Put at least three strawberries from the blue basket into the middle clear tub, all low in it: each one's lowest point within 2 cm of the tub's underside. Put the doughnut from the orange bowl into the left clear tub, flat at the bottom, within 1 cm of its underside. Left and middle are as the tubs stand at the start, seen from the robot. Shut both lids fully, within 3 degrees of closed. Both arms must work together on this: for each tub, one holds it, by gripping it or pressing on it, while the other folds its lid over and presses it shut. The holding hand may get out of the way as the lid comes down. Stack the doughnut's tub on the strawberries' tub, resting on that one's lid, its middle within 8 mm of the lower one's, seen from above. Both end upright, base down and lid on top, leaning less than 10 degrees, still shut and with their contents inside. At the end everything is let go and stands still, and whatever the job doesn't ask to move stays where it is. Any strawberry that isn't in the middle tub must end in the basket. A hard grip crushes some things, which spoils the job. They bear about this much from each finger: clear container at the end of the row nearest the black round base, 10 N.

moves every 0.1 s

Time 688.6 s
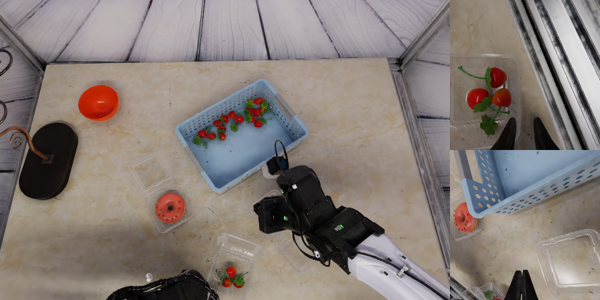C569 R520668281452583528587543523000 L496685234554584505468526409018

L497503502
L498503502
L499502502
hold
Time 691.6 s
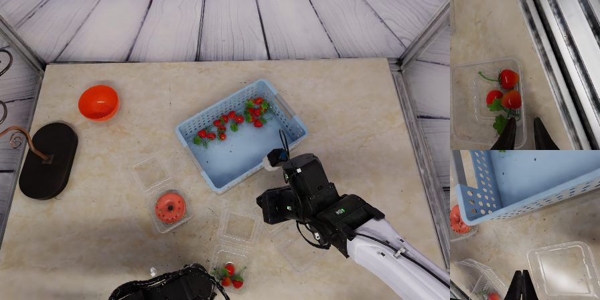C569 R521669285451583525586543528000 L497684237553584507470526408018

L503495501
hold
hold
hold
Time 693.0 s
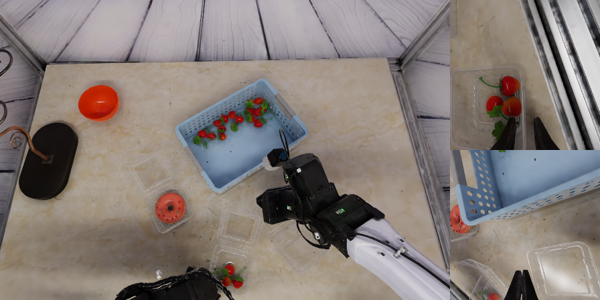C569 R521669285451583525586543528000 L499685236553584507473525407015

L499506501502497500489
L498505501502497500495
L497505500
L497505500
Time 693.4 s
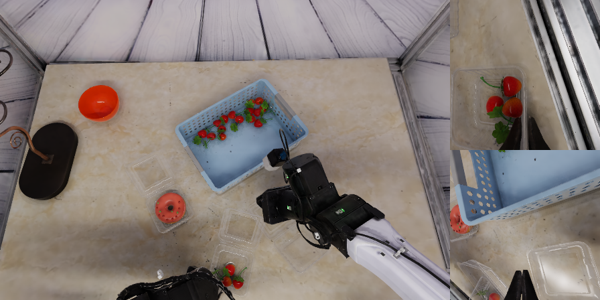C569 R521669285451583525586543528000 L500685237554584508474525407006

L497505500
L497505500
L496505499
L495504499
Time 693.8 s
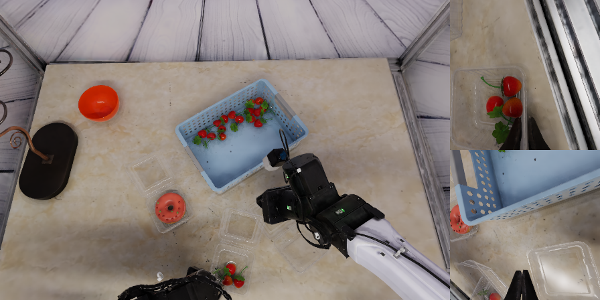C569 R521669285451583525586543528000 L500685237555583510476527407006

L495504499
L495504498
L495504498499500502507
L495504498
L495504498
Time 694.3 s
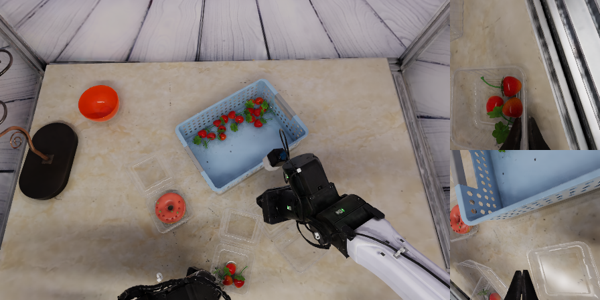C569 R521669285451583525586543528000 L500685237555583511476528407006

L495504498
L495504498
L495504498
L495504498
L496503499
L496503498
L497503498
L497503498
L497503498
L497503499
L497503498
L497503498
L497503498
L497503499
R495502494500499500500 L498502499
R491505488500497500500 L499501499
R487507482500496500500
R485509476499494500500
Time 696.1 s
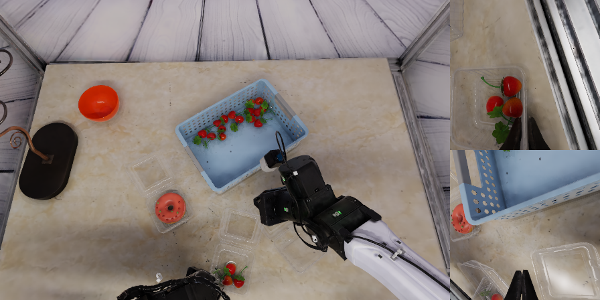C569 R519670284450583525585543529000 L500685237555583511476528407006

R487502470499495500500
R490493469500497500500
R492487463
R494485460
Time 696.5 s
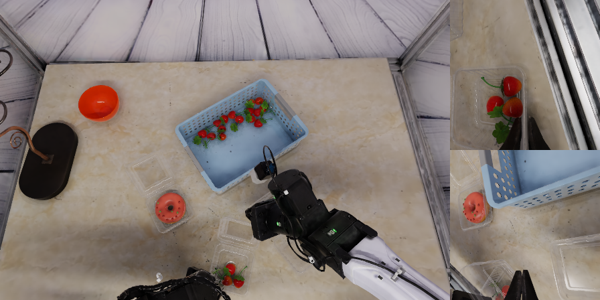C569 R515667278448582524584543533000 L500685237555583511476528407006

R496489458497500498500
R498495456496501497500
R499502455496501497500
R500505455496502496500
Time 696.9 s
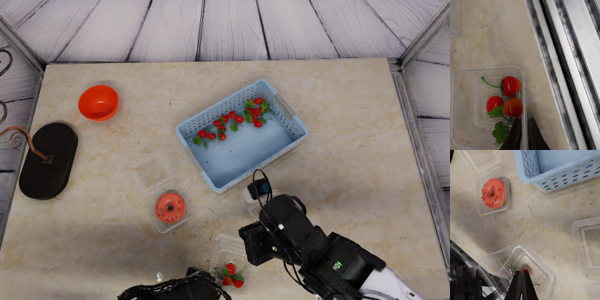C569 R510662266446581523582545535000 L500685237554583510476527407006

R501508458497502496500 L500501500500500500514
R501510461498503497500 L500501500500500500512
R504511471498503497500 L504497502501500498507
R505510480499503497500 L518484508504500491500
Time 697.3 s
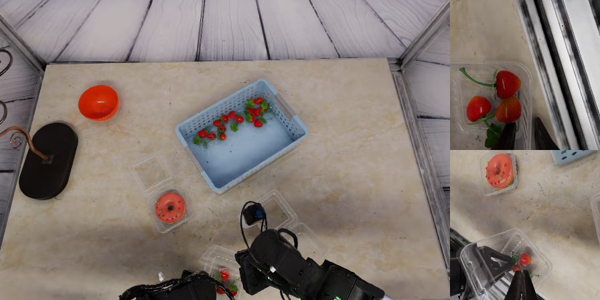C569 R508663254447582522583544535000 L495690235546588507474521406018

R505508489499503498500 L511474507504500491500
R505508489 L504464505504500491500
R505508489 L494457507504494491500
R504506489 L487455509504488491500
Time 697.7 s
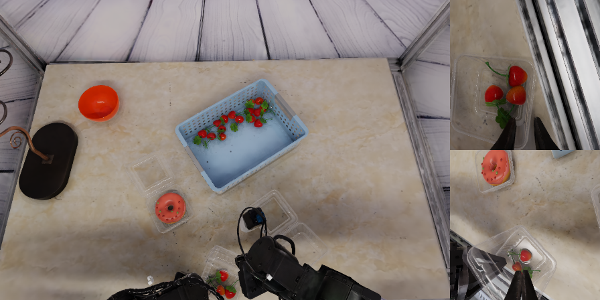C569 R508665252449583522584543532000 L492683234548587508476522406018

R503506489 L479461516504482493500
R503506489 L473468523503476495500
R503506491 L482479521503480497500
R502509488 L485485528502480497500
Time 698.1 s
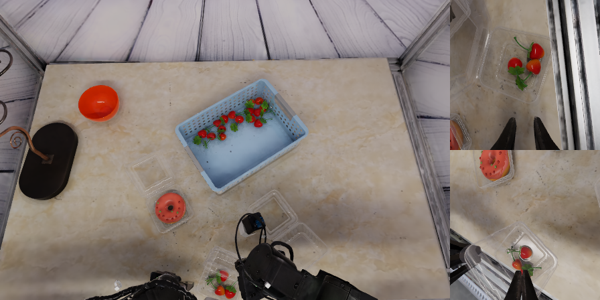C569 R508666250449584521584543532000 L483676238546587518494524403018

R500513484 L487487536503479496500
R500513483 L491484537504481494500
R500513485 L493480540506481493500
R500513488 L494477543507481493500
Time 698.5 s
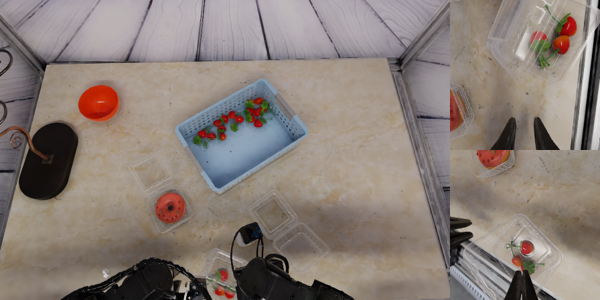C569 R507669245450584521584543533000 L475677245539589524512521403018

R500512490 L497476541508483492500
R501514490 L497475545508482492500
R501513492 L496476546508482492500
R502514493 L496476545508482493500
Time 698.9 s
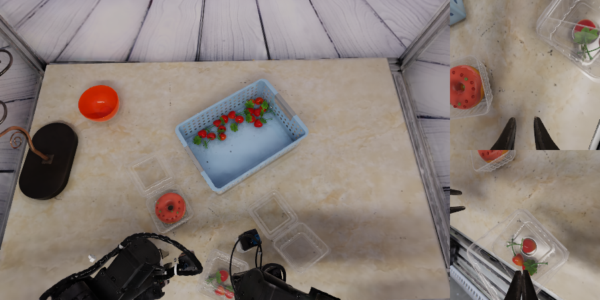C569 R507672243449583521584544532000 L469676253534589530528521406018

R502513494 L498475542509484493500
R502513495 L501475539510487493500
R502512496 L501476537510488493500
R503511496 L502477535510489493500
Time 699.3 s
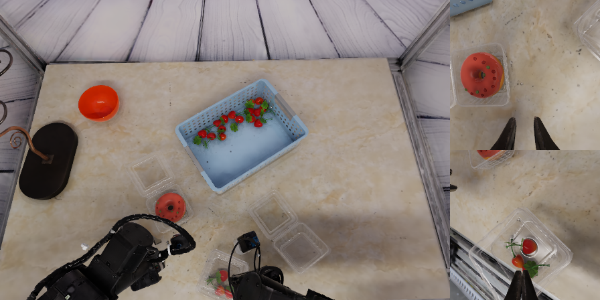C569 R506674242448583522584544532000 L465676260528590534541521411018

R504510496 L505477531510491493500
R504511496 L508477528511494493500
R503514495 L510477525511496493500
R503516495 L511477524511497493500
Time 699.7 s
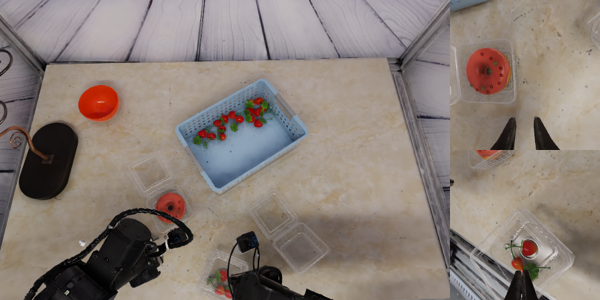C569 R505675242448583522584544532000 L464675261526590535545521413018

R502516496 L511477523511497493500
R502515496 L511477523511497493500
R501514497 L511477523511497493500
R503512496 L511479521510498493500
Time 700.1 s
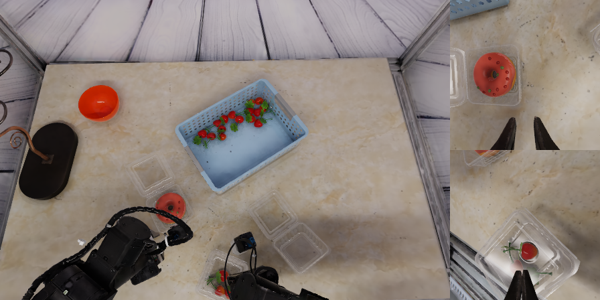C569 R504678243448582522584544532000 L465673264528588538546523414018

R505511496 L509484516508499495500
R507510494 L506490510506499496500
R507510494501499497500 L504494506504500498500
R508511494500499497500 L502497503
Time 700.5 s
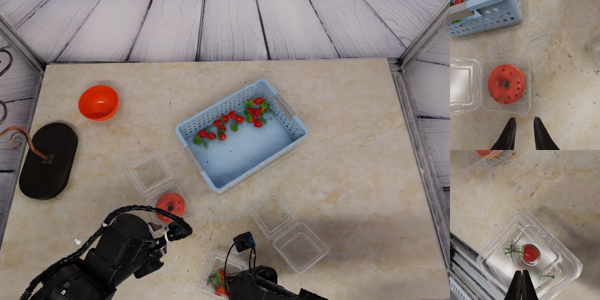C569 R504678243447582523583545532000 L466670267530585544548526416018

R508511494500499497500
R508510495500500497500
R506507496500500497500 L500501498
R503503499 L500501498
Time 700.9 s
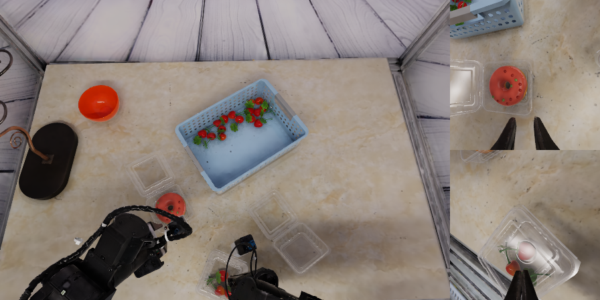C569 R505680242448582524584544533000 L467670268531584545549527417018

R503503499 L499502498
R503502498 L499502498
R503502498 L499502498
R503502499 L500502498
R503502499 L499502498
R503502499 L499502499
R503502499 L499502499
R503502499 L499502499
R503502499 L499502498
R502494499 L501511499500499504500
R501486499 L504520500502498507500
R502473507 L505528501503497510500
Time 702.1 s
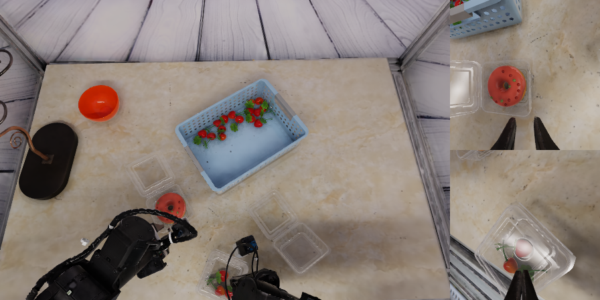C569 R507679241451584523585541532000 L468673267527585545546529416018

R502463515500501501500 L505531503504496511500
R501459529501502504500 L503522507505495508500
R501461540503502506500 L503514509506494504500
R503469544503501506500 L502509509505495502500
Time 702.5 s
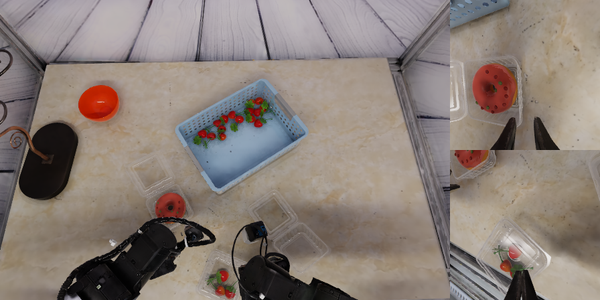C569 R512673249455586523588539526000 L469680267519586547544536417018

R498475531503498506500 L501507507504496501500
R496476532504497506500 L501507505502497501500
R496476537504497507500 L500507504501497500500
R499475546505499507500 L501508503
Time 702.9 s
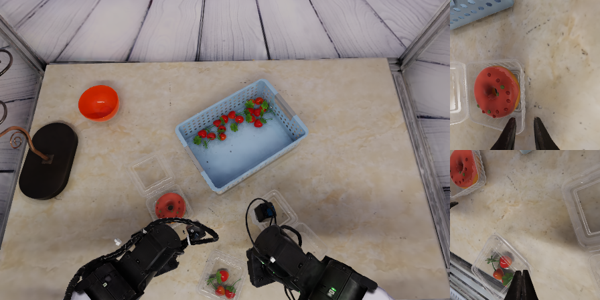C569 R515671256456587522589539524000 L469681268517585549545538419018

R496477539506499507500 L500508502
R495477538506498507500 L500508502
R496478539506497507500 L500509502
R498477544506498507500 L500509502
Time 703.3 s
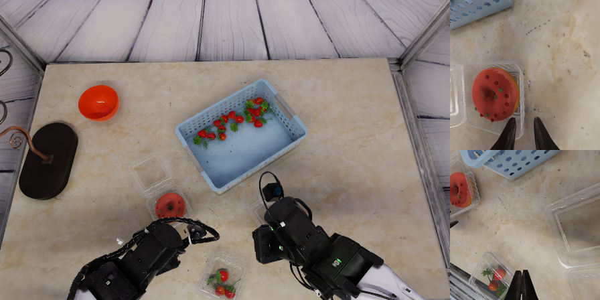C569 R519670268457587524590539520000 L470682269517585549545538419018

R498477542507499506500 L500508502
R495478535507498506500 L500508502
R493479531506497506500 L500507502
R494480529506498506500 L499507502
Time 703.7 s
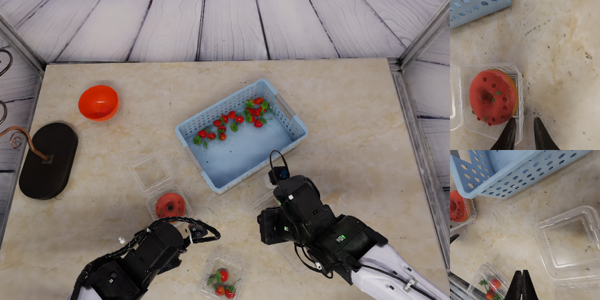C569 R522668275457587524590539519000 L470684269517585549545538419018

R493480527507498506500 L499507501
R493481525507498506500 L499507501
R492481524507498506500 L499507500
R492481525507498506500 L499507500
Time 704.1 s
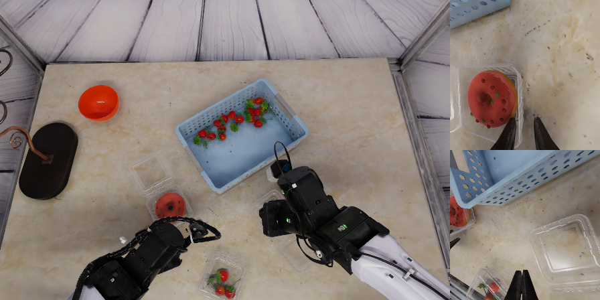C569 R523668278457587524590539518000 L470684270517585550545538419018

R491481522507498506500 L499508501
R490481519507498506500 L499510502
R490481517507498506500 L499510502
R490482517507499505500 L499508501
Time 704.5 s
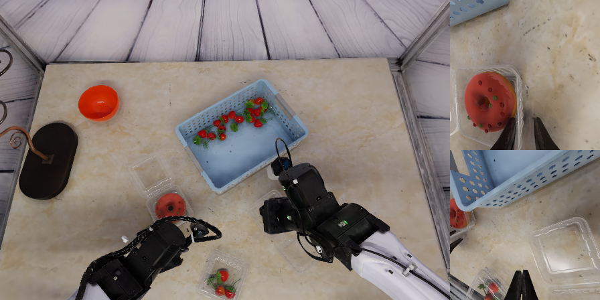C569 R523668279457587524590540519000 L471686270517585550545538419018

R490482517507499506500 L499505500
R490481518508499506500 L499504500
R491484516507499505500 L499505500
R493489512506499504500 L498504500
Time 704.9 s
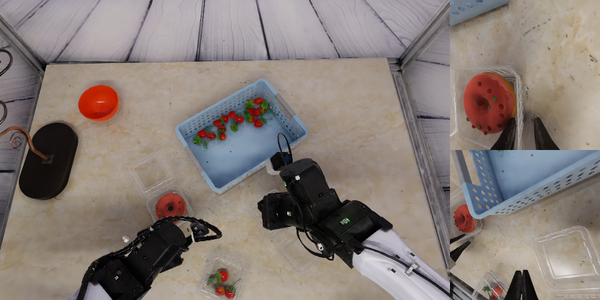C569 R521665282454585527588542521000 L471686270517585550545538419018

R495494507504499502500 L499503500
R498498503
hold
hold
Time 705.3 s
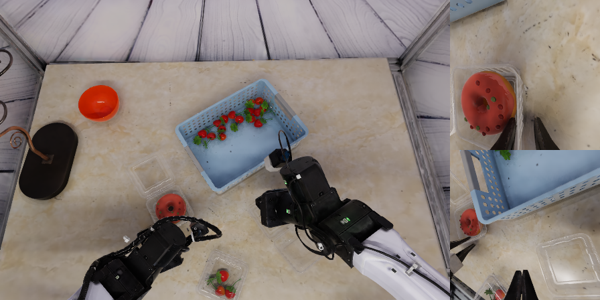C569 R520663283452583529588543523000 L470687270517585550546538420018

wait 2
L500501500
L499502500
L499502500500500500489
L499501500500500500489
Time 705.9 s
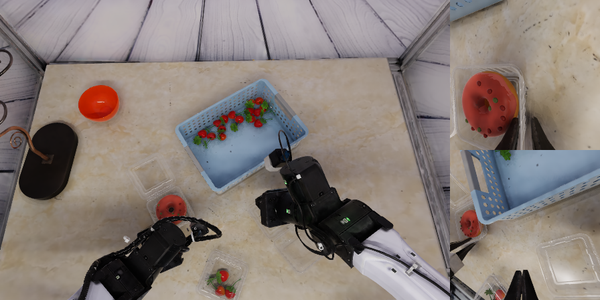C569 R520663283452583529588543523000 L470687270517585550546538420009

L499501500500500500495
hold
hold
hold
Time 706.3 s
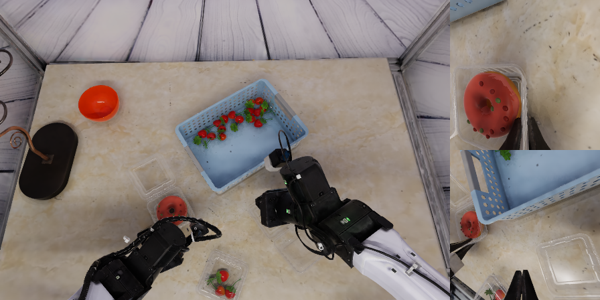C569 R520663283452583529588543523000 L470687270517585550546538420006

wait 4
L499494499
L498488498
L498477498
L499466499
L502456502
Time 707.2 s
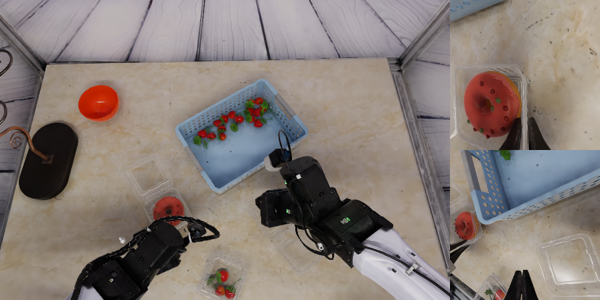C569 R520663283452583529588543523000 L469684269515586549546538420006

L502452502
L504459492500506501500
L507466483499510501500
L513478471498517502500
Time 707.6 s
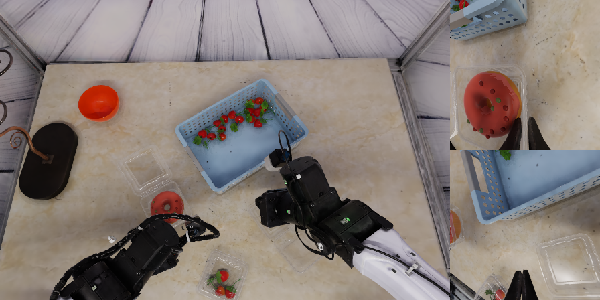C569 R520663283452583529588543523000 L470671268518584550544539419006

L520486464499522501500
L525489461499525500500
L526491460499526500500
L524495459499526500500
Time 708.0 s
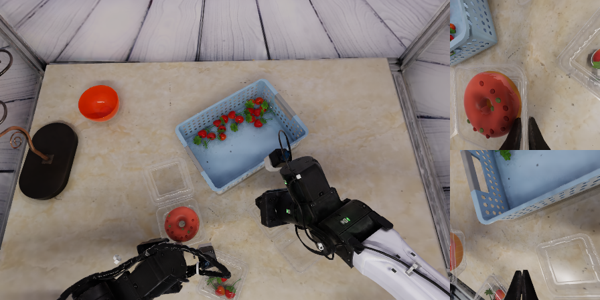C569 R520663283452583529588543523000 L477669259528584546527539412006

L523497458499527501500
L523497458499527500500
L524496459499527499500
L523496460499526499500
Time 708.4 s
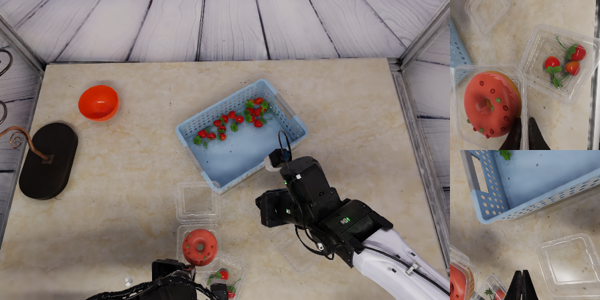C569 R520663283452583529588543523000 L486669246539585535499538408006

L520496464500523499500
L517495470500519499500
L515497476500517498500
L513499480500516498500
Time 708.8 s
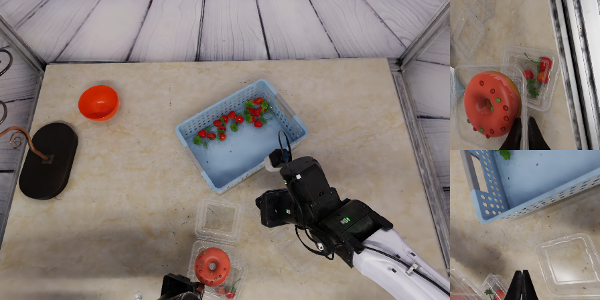C569 R520663283452583529588543523000 L490669238544586527482538409006

L513500483500515498500
L513500485499514498500
L512501490499512497500
L510502493499510497500
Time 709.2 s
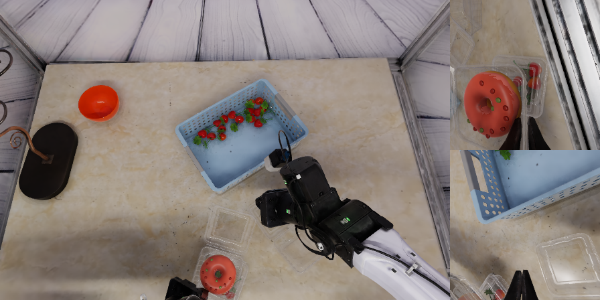C569 R520663283452583529588543523000 L492671235546586522473537411006

L509503494500510497500
L509503495500509497500
L508503497500509496500
L508500497500507496500
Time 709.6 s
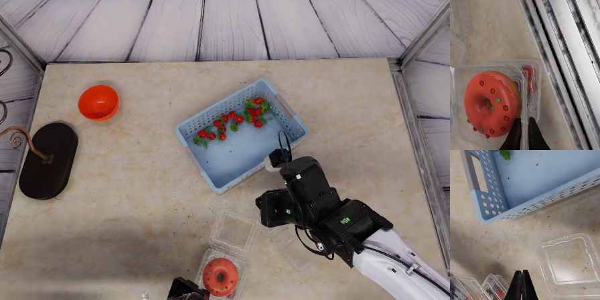C569 R520663283452583529588543523000 L492674235547586519467537413006

L508497497500505496500
L508494497500504496500
L507494497499504497500
L506495496499504497500
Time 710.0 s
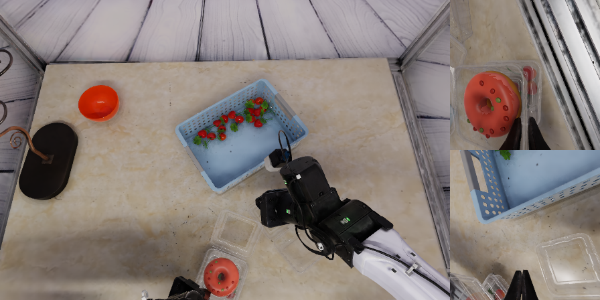C569 R520663283452583529588543523000 L493674235548586518466537414006

L506495497499503497500
L506495497500502497500
L505495499
L503496499
